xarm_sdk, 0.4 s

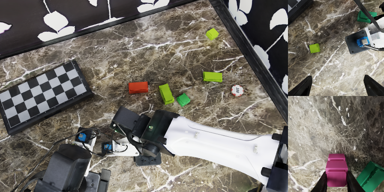R 253 -58 48, 6 15 -99, 96 -27 1, 30. L 240 86 151, 35 -24 -90, -56 -83 0, 86. Camera 132 -15 763, 36 -14 -92, -35 -94 0
right.set_servo_cartesian([253.5, -58.4, 47.8, 179.2, -9.3, 74.5])
right.set_gripper_position(279)
left.set_servo_cartesian([240.2, 86.1, 150.8, -179.9, -25.3, -34.4])
left.set_gripper_position(792)

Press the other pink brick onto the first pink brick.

right.set_servo_cartesian([253.5, -58.5, 45.3, 179.2, -9.4, 74.5])
right.set_gripper_position(0)
left.set_servo_cartesian([240.0, 86.1, 150.9, -179.9, -25.3, -34.3])
left.set_gripper_position(797)
